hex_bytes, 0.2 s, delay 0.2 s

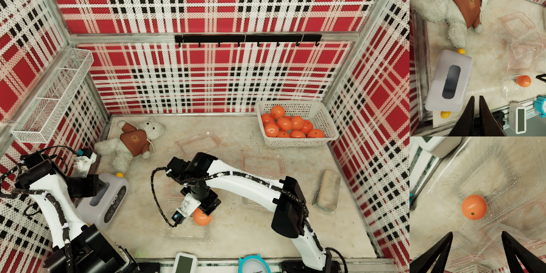R -15 760 319, 1 100 2, -75 0 67, 83. L -349 680 346, 27 85 45, 96 -27 -6, 10. Camera 890, 0 77 64, 100 0 0

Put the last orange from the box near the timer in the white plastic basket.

80A7FD7FF8008008001BE800800800800800800E4F
